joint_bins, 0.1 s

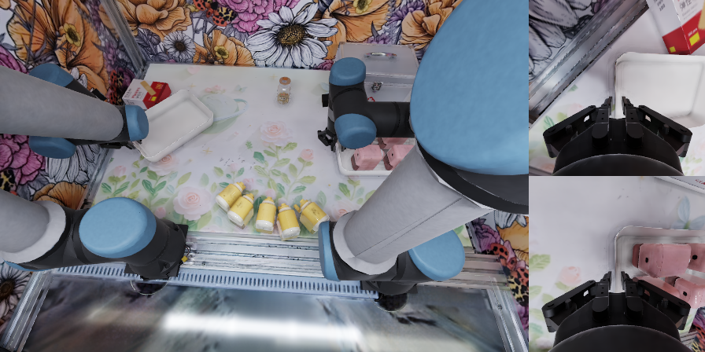R joints -177 -88 141 -143 -101 -1, 345 -200 42, 1 -20 -98, 7 -98 20, 20. L joints -170 -91 147 -153 -99 -37, 317 458 43, 15 -13 -98, 72 -67 20, 20. Camera -120 10 689, 47 3 -88, 7 -100 0

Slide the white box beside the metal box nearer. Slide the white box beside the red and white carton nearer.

128 128 128 128 128 128 1 128 128 128 128 128 128 1
